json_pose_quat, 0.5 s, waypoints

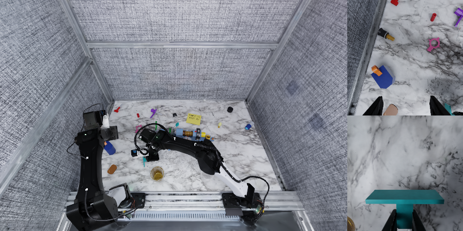R 213 207 44, -11 39 -91, 97 23 -2, 17. L 277 388 229, 58 13 -80, 21 -98 -1, 58. Camera -132 55 878, 63 0 -78, 0 -100 0
{"right": {"position": [0.213, 0.207, 0.044], "rotation": [0.168, -0.607, -0.767, -0.123], "gripper": 0.017}, "left": {"position": [0.277, 0.388, 0.229], "rotation": [0.035, -0.945, -0.098, -0.311], "gripper": 0.058}}

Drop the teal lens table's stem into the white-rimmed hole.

{"right": {"position": [0.214, 0.210, 0.058], "rotation": [0.170, -0.604, -0.766, -0.138], "gripper": 0.002}}
